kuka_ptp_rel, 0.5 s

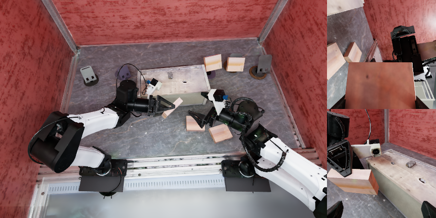R joints 34 41 16 17 -23 0, 209 -87 215, 55 83 -14, 83 -56 -4, 94. L joints -29 79 28 32 61 -60, 206 21 181, -2 -99 -16, -25 -15 96, 72. Camera -138 35 845, 46 2 -89, 1 -100 -1

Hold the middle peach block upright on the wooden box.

R: PTP_REL {A1 16.03, A2 7.37, A3 1.59, A4 8.63, A5 14.73, A6 0.27}
R: GRIP(95.4)
L: PTP_REL {A1 -0.12, A2 -0.31, A3 -1.69, A4 8.56, A5 -3.84, A6 -14.31}
L: GRIP(31.2)
